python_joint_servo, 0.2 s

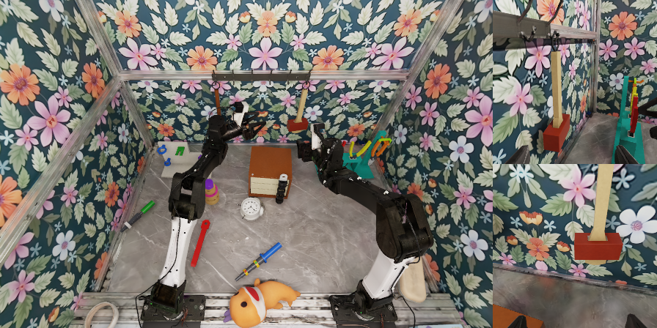R joints 15 104 70 21 2 1, 541 -171 231, 95 22 -24, 22 -98 -1, 68. L joints -13 145 125 36 51 -13, 610 19 289, 40 -90 16, -91 -41 -1, 60. Camera -119 66 889, 64 1 -77, 0 -100 -1
right.servo_j([0.260, 1.811, 1.224, 0.365, 0.034, 0.025])
right.gripper.move(0.068)
left.servo_j([-0.234, 2.526, 2.185, 0.636, 0.891, -0.223])
left.gripper.move(0.060)

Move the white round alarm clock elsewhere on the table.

right.servo_j([0.288, 1.702, 1.189, 0.117, 0.060, 0.056])
